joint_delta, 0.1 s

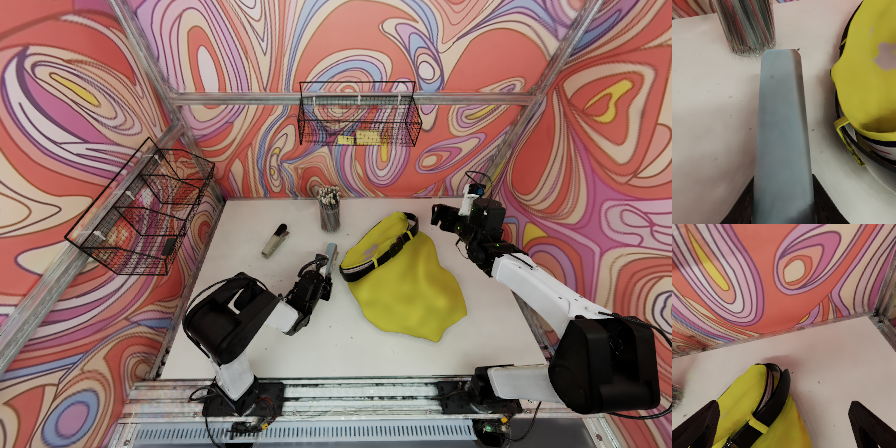R joints 3 83 56 3 3 15, 456 -290 235, 92 -1 -39, -10 -97 -22, 92. L joints -36 104 27 46 -15 -8, 350 107 30, 82 -27 -51, -32 -95 -1, 34. Camera -55 64 795, 64 0 -77, -1 -100 0

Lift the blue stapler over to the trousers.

R501503507488487485500 L501478502478504503466
